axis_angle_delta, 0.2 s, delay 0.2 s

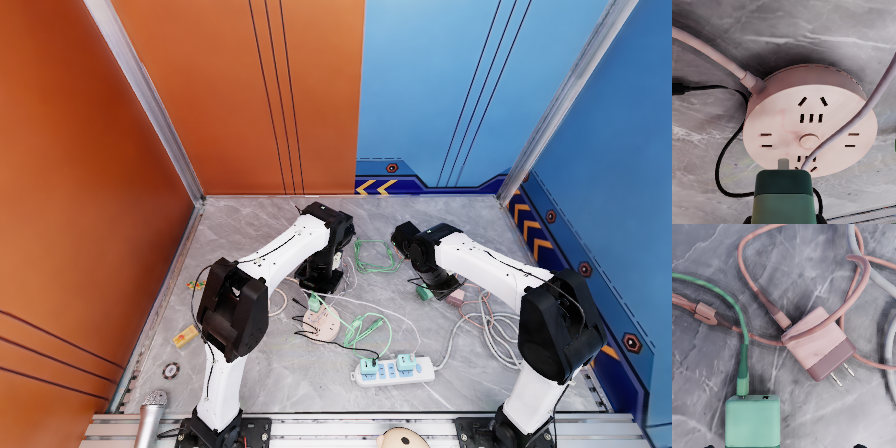R 328 -219 100, 20 -46 -87, -90 -43 2, 60. L 279 108 112, -22 10 -97, -42 -91 0, 25. Camera -56 58 793, 65 0 -76, 0 -100 0

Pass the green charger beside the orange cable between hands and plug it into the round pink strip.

right position: 0.0 0.0 0.0; rotation: -0.45 0.89 -0.01 0.1; gripper: 6.0
left position: -0.9 0.7 0.8; rotation: 0.52 0.67 -0.53 0.6; gripper: 0.0
